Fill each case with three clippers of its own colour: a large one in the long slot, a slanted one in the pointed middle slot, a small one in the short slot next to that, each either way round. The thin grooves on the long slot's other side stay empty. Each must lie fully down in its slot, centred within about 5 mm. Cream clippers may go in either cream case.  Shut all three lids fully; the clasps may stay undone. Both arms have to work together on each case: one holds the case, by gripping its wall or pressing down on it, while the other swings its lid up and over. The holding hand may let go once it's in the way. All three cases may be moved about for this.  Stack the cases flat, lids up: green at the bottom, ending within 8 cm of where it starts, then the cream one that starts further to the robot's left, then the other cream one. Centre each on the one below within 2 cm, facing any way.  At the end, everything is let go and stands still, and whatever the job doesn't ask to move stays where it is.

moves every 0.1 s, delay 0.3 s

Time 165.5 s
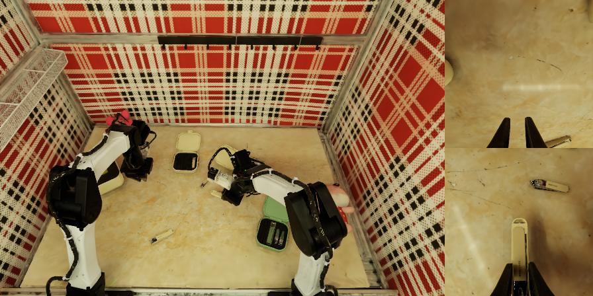C550 R511714371456588519544502590017 L431704380501600499600499495015

R544508545496496498490
R543505546497496499490
R533508534498496500490
R523512522497495500490
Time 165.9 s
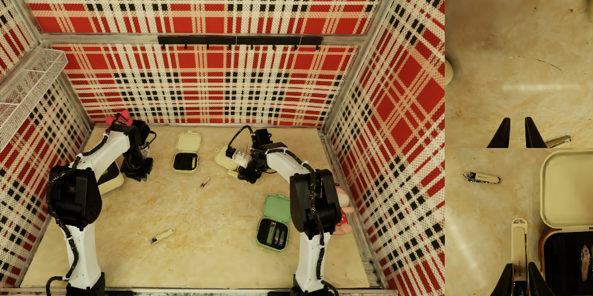C550 R527712391460589521549501587017 L431704380501600499600499495015

R510512504496495501490
R502509498497495501490
R498503496498496502490
R498500498500497502490
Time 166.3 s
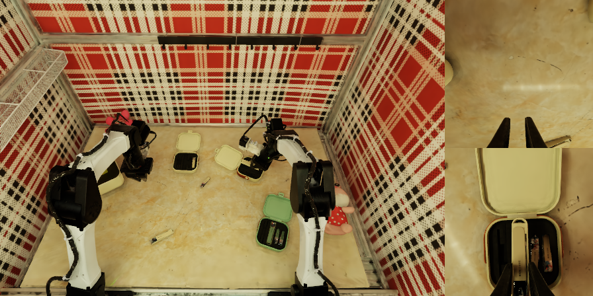C550 R540715404462590521550501587017 L431704380501600499600499495015

R498500498500497502490
R498500499500498502490
R498500499
R498500499
